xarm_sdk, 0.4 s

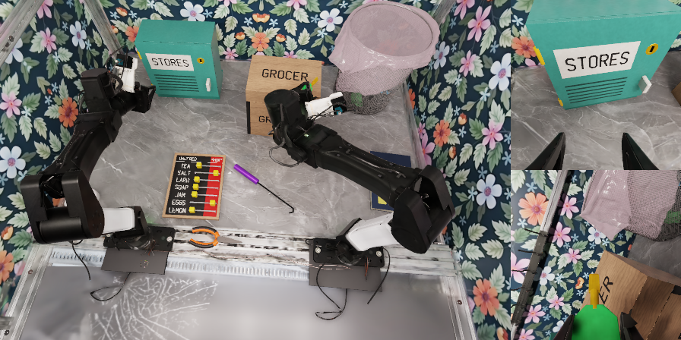R 350 -147 285, 94 -30 -19, -29 -35 -89, 36. L 390 318 218, 88 -19 -44, -21 -98 0, 49. Camera -197 -49 878, 46 3 -89, 7 -100 0
right.set_servo_cartesian([349.9, -147.0, 284.6, -101.8, -24.8, -102.7])
right.set_gripper_position(324)
left.set_servo_cartesian([390.3, 318.1, 218.1, 179.4, -64.1, -11.4])
left.set_gripper_position(443)

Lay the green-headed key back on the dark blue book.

right.set_servo_cartesian([345.9, -209.1, 264.7, -105.0, -33.7, -109.5])
right.set_gripper_position(272)
left.set_servo_cartesian([390.3, 318.0, 218.1, 179.4, -64.1, -11.4])
left.set_gripper_position(450)
